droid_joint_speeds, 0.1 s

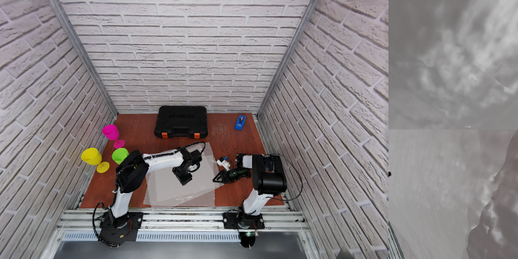R joints -4 99 38 -46 -54 -29, 198 -186 27, -9 82 -57, 21 -54 -81, 35. L joints -54 119 85 -64 0 -4, 205 16 23, -7 10 -99, -78 -62 0, 60. Camera -123 -50 891, 63 -1 -78, 0 -100 1

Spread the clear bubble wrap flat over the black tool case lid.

[-0.09, 0.16, 0.13, -0.36, -0.17, -0.33, 0.62, 0.00, 0.00, -0.01, 0.00, 0.00, 0.00, 0.36]
